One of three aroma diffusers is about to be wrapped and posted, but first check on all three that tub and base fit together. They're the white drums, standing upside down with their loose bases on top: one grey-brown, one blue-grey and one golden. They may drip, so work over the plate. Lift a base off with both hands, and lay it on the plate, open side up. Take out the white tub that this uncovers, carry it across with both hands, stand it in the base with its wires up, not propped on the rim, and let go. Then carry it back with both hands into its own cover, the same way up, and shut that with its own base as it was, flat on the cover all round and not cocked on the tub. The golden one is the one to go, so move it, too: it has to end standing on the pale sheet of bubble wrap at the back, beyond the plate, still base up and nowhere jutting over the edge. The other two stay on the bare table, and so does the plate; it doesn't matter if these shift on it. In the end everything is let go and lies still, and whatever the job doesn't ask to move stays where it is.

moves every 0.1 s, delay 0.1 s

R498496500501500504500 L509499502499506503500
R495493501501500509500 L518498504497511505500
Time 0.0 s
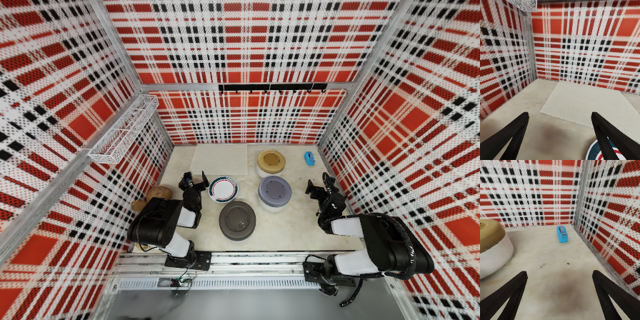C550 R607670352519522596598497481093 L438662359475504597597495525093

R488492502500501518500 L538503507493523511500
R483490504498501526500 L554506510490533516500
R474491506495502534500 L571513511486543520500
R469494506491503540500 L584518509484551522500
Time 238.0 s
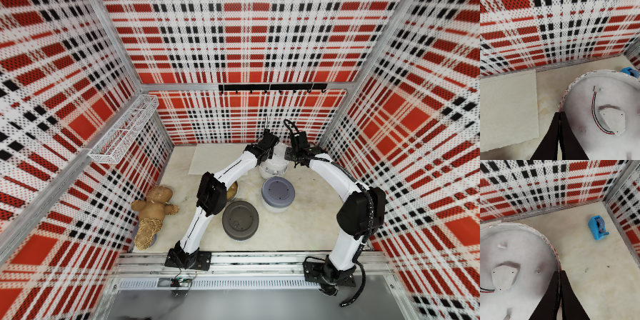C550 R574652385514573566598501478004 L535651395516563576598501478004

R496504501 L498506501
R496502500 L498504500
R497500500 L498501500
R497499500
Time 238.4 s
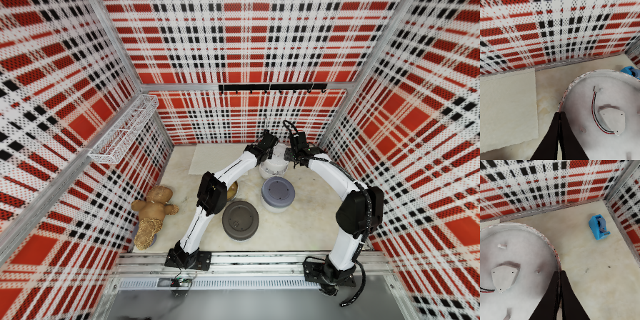C550 R573654385515574566598500478004 L535652395517564575598501478004

R497499500
R497499500
R497499500
R497499500
R497499500
R498499500
hold
L499500499
R499499499499501501496
R499499499 L499500498499500501497
R498498498 L499500498
R499501499 L499502499
R499502500 L500504500
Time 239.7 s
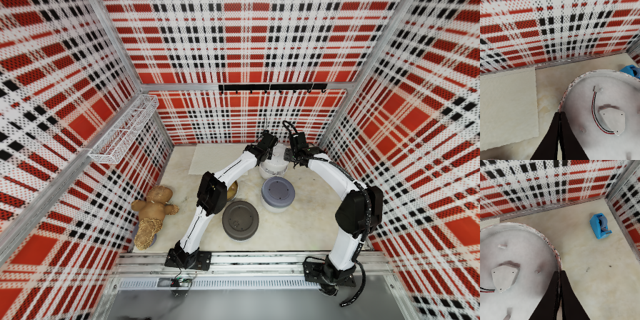C550 R573655385514575565598501478004 L534653395516565574598501478004

R499510501 L500511500
R499517502 L500518501
R499524502502501502496 L501523501
R499525503503501503496 L500523501
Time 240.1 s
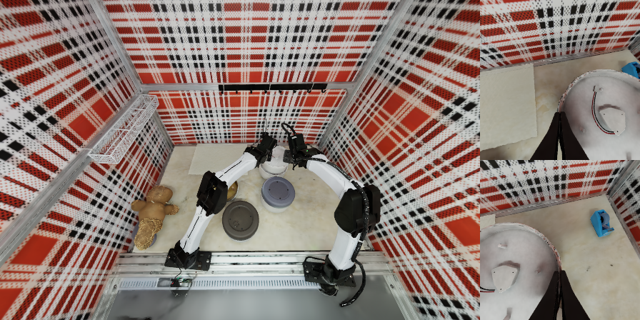C550 R573659385515576563598499478004 L534658394517566573598500478004

R499525503504501503496 L500521502504500502497
R499523504505501504496 L500519503504500502497
R498519504505500504496 L500514503504500503497
R499516505505500504496 L500511503505500504497
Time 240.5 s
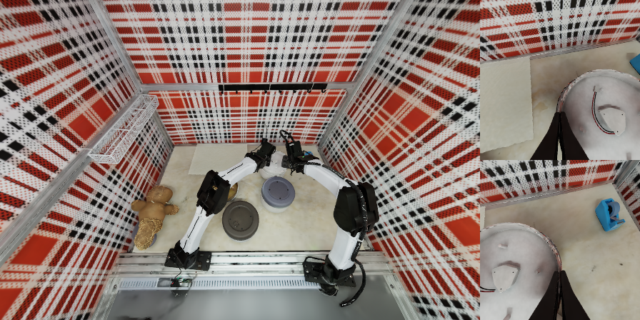C550 R573669384514577562598500478004 L534668394516567572597501478004

R499510505504500503496 L501506503505500503497
R501507504503501503496 L502503503504500503497
R502505503502501502496 L503502503504500503497
R502506503502501502496 L504503503503500502497
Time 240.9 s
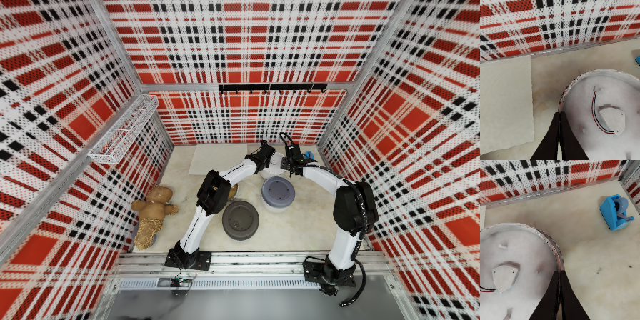C550 R572672384512576564598503479004 L533670394515567573598502478004

R503510502 L505507502503500502497
R504514501502502501496 L505511502503501501497
R503513501501502499496 L504514501502501499497
R502510501500501496496 L502516501501500497497
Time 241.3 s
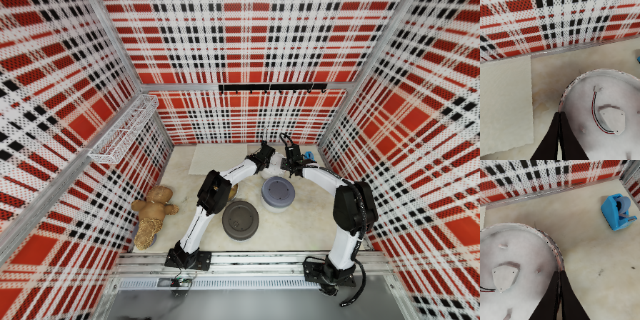C550 R572674385512575565598503479004 L533671394515566574598503478004

R501510500499501497496 L502514500
R501511499498501498496 L501514499
R502512498498501499496 L501514498
R501513498 L501514498
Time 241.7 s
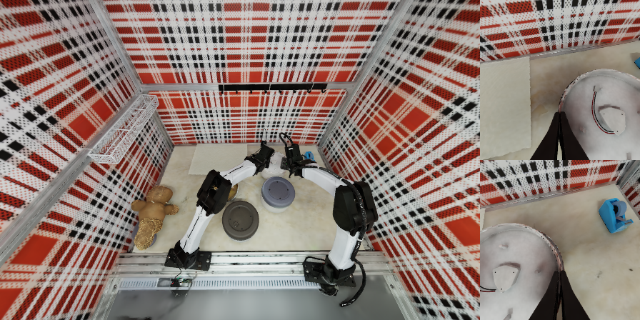C550 R573673385513574566598502478004 L534672395516564575598501478004

R501513498 L501514498
R501513498497501500496 L501514498
R501513498497501500496 L501514497
R501512497497501499496 L501514497
R501512497497501499496 L501514497
R501512497497501500496 L501514497
R502512497497501500496 L501514497
R502512497497501499496 L501514497
R501512497497501499496 L501514497
R501510497497501499496 L501512497
R502509496497501499496 L501510497
R502505496496501499496 L501506497
R502500496496501499496 L501502497
R502497496497501499496 L501498497
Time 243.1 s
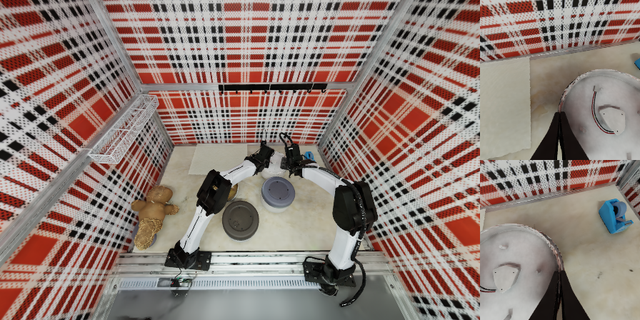C550 R572673386514573566598502478004 L534672395516564575598500479004

R502494496497501500496 L501494497
R502493496 L502493498
R503492497 L503492499
R502491498 L503491500
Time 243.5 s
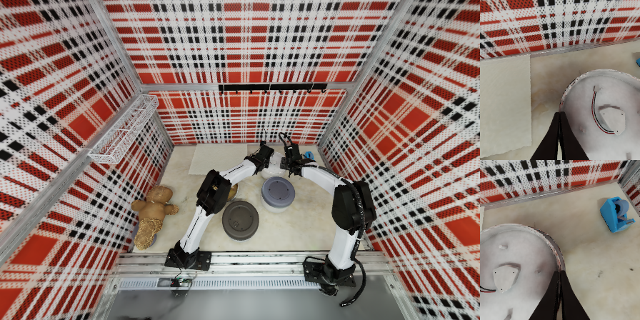C550 R572673385513575565598501479004 L533672395516566573598500479004

R502491499 L504491500
R503491499 L505491501
R503490499 L505491501
R503490499 L505491501
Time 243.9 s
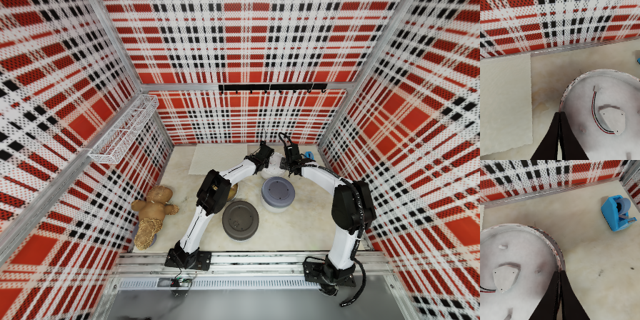C550 R572673385513576564598502479004 L533672394515567573598500479004

R503491499 L505492501
R503493499 L505493501
R503494499 L505494501
R503494499 L505495501
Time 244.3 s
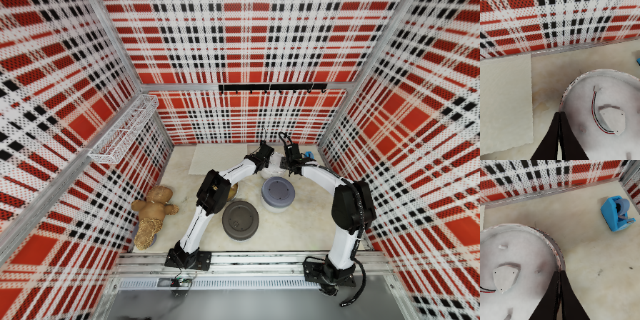C550 R571673385513576564598501479004 L533671394515567573598500479004

R503495499 L504495501
R502495499 L504496501
R502495499 L504496501
R502495499 L504496501
R502495499 L502496501
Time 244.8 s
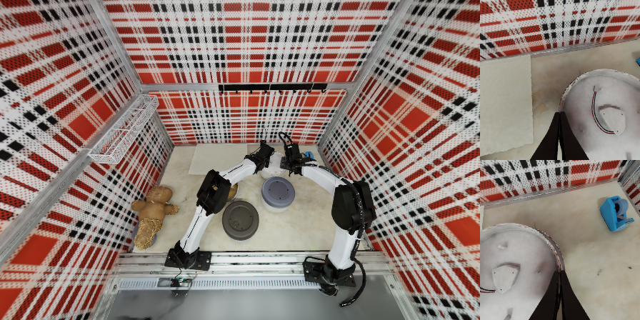C550 R572672385513576564598501478004 L533671395515567573598501479004

R501496499 L501497501
R500497500 L500498501
hold
hold
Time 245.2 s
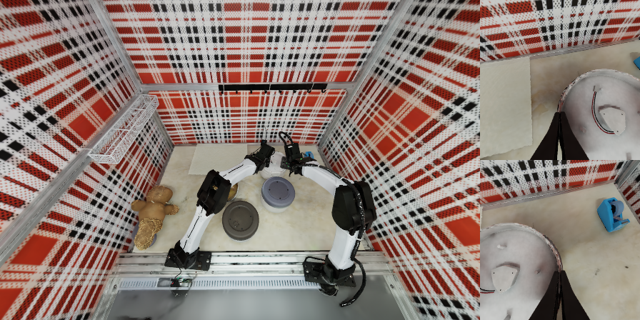C550 R573672385515576564597500477004 L534670395516566574597501478004

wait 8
R499500500
R500500500 L500501499
hold
R500500499 L501501499
R501500499
R501501499500500500497 L501502499499500499497
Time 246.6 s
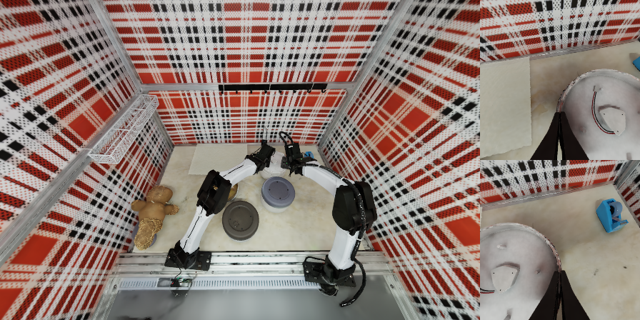C550 R573671385515575564597499477004 L534670395516565574598501478004

R501501499499501499496 L501503499
R500502499499501498497 L501505499498501498497
R500502499 L501507499498501497497
R500502499499500497496 L500508499498501496497
R499502499499500497496 L500508500498501496497
R498504499 L500509499498501496497
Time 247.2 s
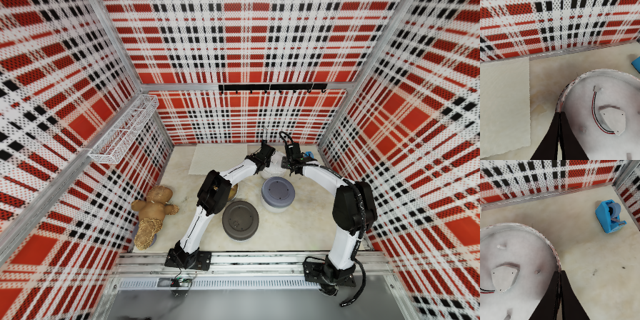C550 R574671385516575564597498478004 L535670395517565574598499478004

R499505500 L498510500498500497497
R498509500 L497514500
R496513501 L496517500498500499497
R497518500499500502497 L496517499498500502497
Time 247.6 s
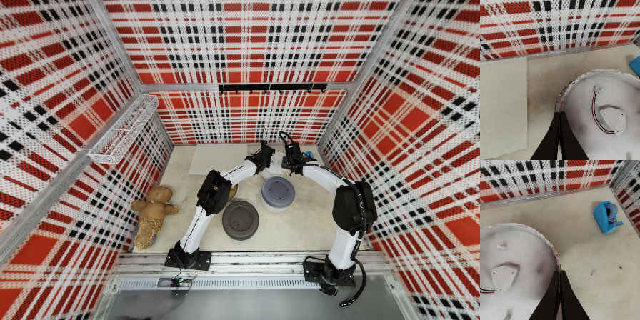C550 R574671385518575564597496477004 L536671395519564575597497478004

R498522500500500505496 L495517498498499505497
R498522499500500505497 L495517498497499505497
R497520499499500504497 L496517498497500504497
R497516498 L497515498497500502497
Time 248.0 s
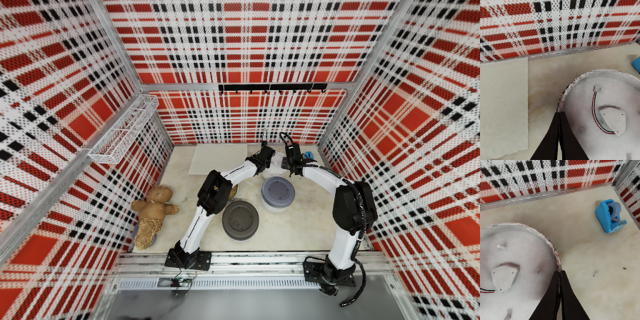C550 R574672385516575565597499477004 L535672395517563575598500478004

R497515499 L497514498497500502497
R497515499 L497514498497500502497
R497515499 L497514498497500502497
R497515499 L497514498497500502497
R497514498 L497514498496500502497
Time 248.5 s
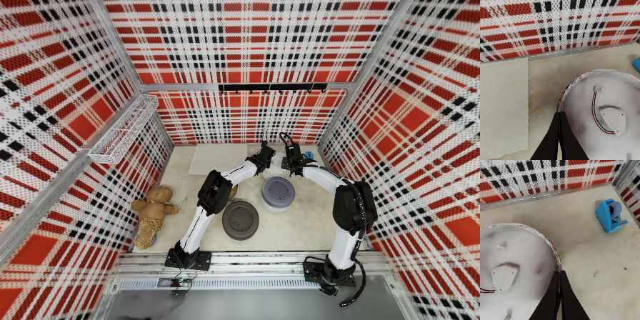C550 R574672385516574565597499477004 L535671395517563576598500478004

R498514498 L498514498496500502497
R499514497497500501497 L498515497496501501497
R500514497497500501497 L499515497496501501497
R499514497497500501497 L499515497496501501497
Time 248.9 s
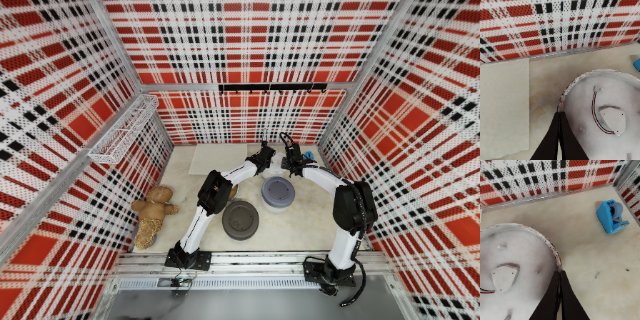C550 R574673386515573566597500477004 L535671395516563576598501479004

R499514496497500500497 L499515497496501501497
R499514496496500500497 L499514497496501501497
R499514496496500500497 L498514497496500501497
R500513496496500500497 L498514497496500501497
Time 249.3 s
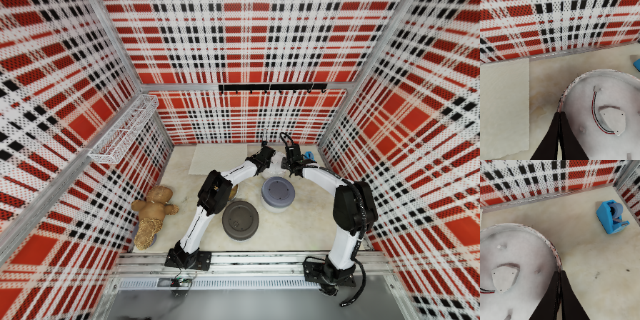C550 R574673386515573566597501477004 L535671395516563576598501479004

R500512496496500500497 L498512497496500501497
R500510496496500500497 L498511497496500501497
R500506496496500500497 L498507497496501501497
R500502496496500500497 L498503497496501501497
R500498496496500500497 L498499497496501501497
R500495497496500500497 L498496498496500501497
R500494498497500500497 L498495498497500501497
R500492500 L498494499
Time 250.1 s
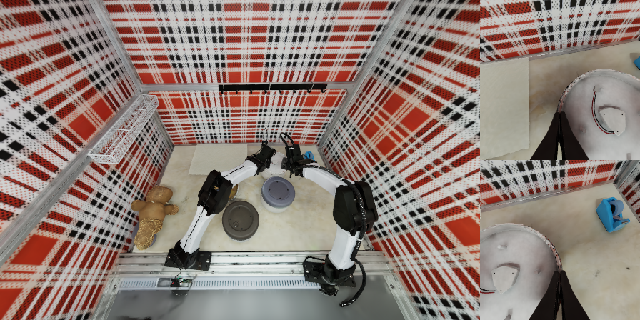C550 R574673385515575565597501477004 L535672395516565575597501478004

R500491501 L498493500
R500491502 L498493501
R500491502 L499493501
R501490503 L499493501
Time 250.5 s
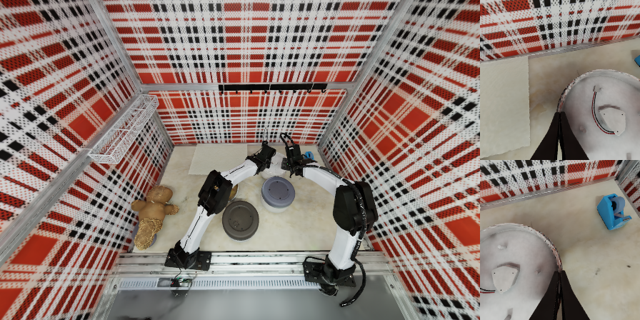C550 R574673384514576564597502476004 L535672394516566574597502477004

R501490503 L499493502
R501490503 L499492502
R500491504 L499493503
R500493504 L499495502
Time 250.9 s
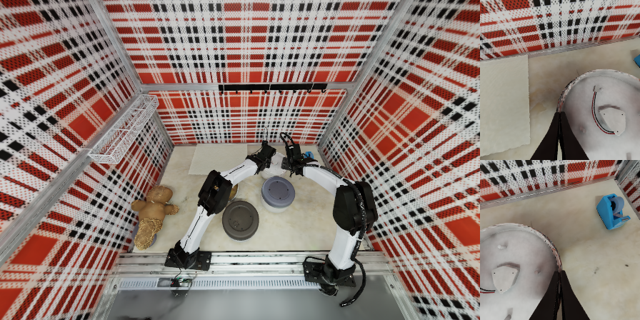C550 R574673384514576563597501477004 L535671394516567573597501478004

R500495503 L499496502
R501496502 L499496502
R501496502 L499496501
R501496502 L499496501
R500496502 L499496502
R500497502 L499497501
R500497501 L499497501
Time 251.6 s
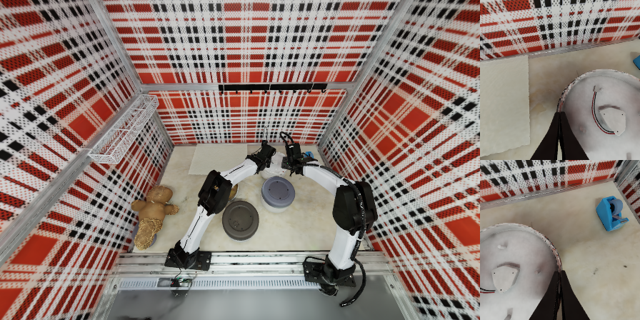C550 R574672385515576563597500477004 L535671394516566573598500478004

R500497501 L499497501
R500498501 L499498501
R499498501 L499498501
R499498501 L499498500
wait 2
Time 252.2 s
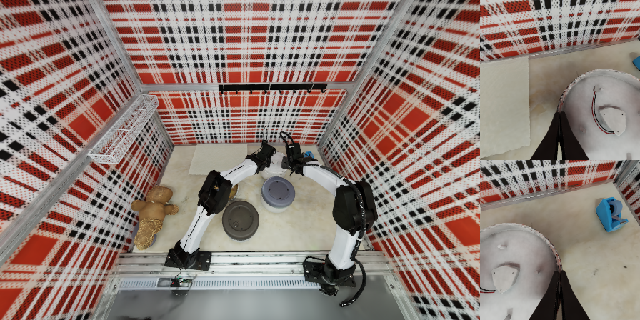C550 R574672385515576564597500477004 L535671395516566574598501478004

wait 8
R501500500 L499500499
R501501500502500499497 L499501499501500499497
L499502499502500499497
R500503499503501499497 L500503499502500499497
R501504497503501500497 L502504499502501499497
R501506497 L504506499
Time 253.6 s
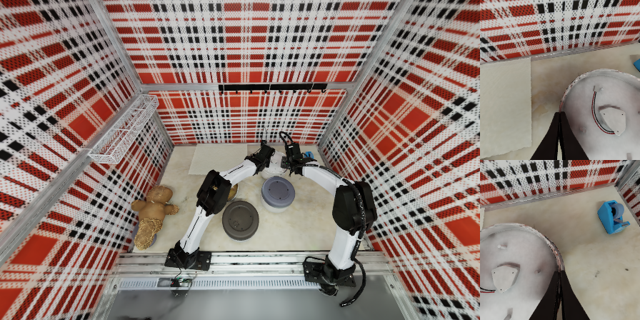C550 R573672386514574565598500479004 L534670395516564575598501479004

R503506497 L504506498
R502507497 L504507498
R502511496 L504512497
R503514495497502501497 L504514498496502500497
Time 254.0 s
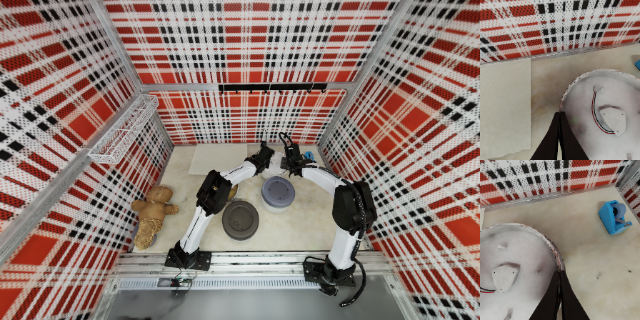C550 R572673386514573567598501479004 L534671395516562577598501479004

R503515495494502501497 L505515498493502501497
R503514495494502501497 L505516497493502501497
R503514495494502501497 L506516498493502501497
R503515495495502500497 L506517498494502500497
